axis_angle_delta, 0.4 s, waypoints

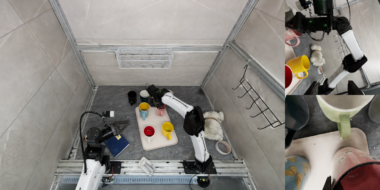R 427 -45 112, 37 -3 -93, 0 -100 4, 7. L 183 154 274, 49 -87 5, -32 -12 94, 43. Camera -116 68 891, 64 0 -77, 0 -100 0

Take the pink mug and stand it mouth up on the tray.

right position: 0.1 0.2 0.2; rotation: 0.99 -0.14 -0.03 0.8; gripper: 0.0
left position: 0.0 0.0 0.1; rotation: 0.54 0.83 0.12 1.0; gripper: 4.2
